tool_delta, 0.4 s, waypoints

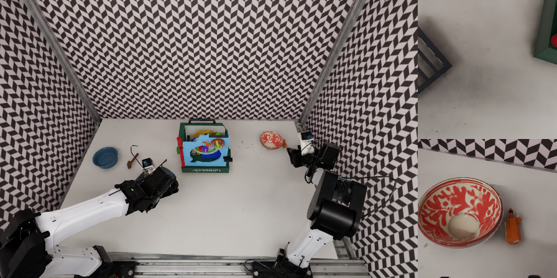R 376 745 559, -21 44 87, 97 -3 24, 48. L -187 749 387, -2 77 64, 95 -19 25, 93. Camera 870, 0 77 64, 100 0 0

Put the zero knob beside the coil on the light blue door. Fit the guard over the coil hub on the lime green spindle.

R465525550500472504500 L522491497504485480501
